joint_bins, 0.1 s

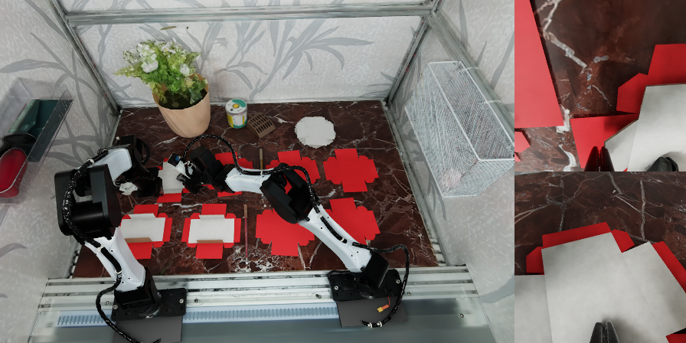R joints 49 154 117 5 -16 -10, 410 247 16, 32 79 -52, 93 -37 0, 2. L joints 6 109 70 -47 11 -81, 345 307 32, 5 -19 -98, 100 -5 6, 0. Camera -154 3 903, 54 -3 -84, -8 -100 -2

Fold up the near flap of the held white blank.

128 128 128 128 128 128 7 128 128 128 128 128 128 0
